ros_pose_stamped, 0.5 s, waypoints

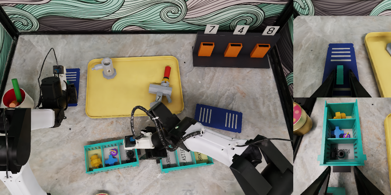R 210 16 45, -11 59 -80, 99 17 -2, 56. L 473 309 16, 79 3 -62, 3 -100 0, 35. Camera 3 2 901, 43 -1 -90, 0 -100 0
right_pose: {position: {x: 0.2099, y: 0.0163, z: 0.0451}, orientation: {x: -0.614, y: -0.722, z: -0.200, w: 0.249}}
right_gripper: {position: 0.0555}
left_pose: {position: {x: 0.4726, y: 0.3093, z: 0.0163}, orientation: {x: -0.899, y: -0.016, z: -0.437, w: 0.006}}
left_gripper: {position: 0.0352}

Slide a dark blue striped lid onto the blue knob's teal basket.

right_pose: {position: {x: 0.2099, y: 0.0162, z: 0.0450}, orientation: {x: -0.614, y: -0.722, z: -0.200, w: 0.249}}
right_gripper: {position: 0.0000}
left_pose: {position: {x: 0.4726, y: 0.3096, z: 0.0172}, orientation: {x: -0.899, y: -0.017, z: -0.437, w: 0.006}}
left_gripper: {position: 0.0000}
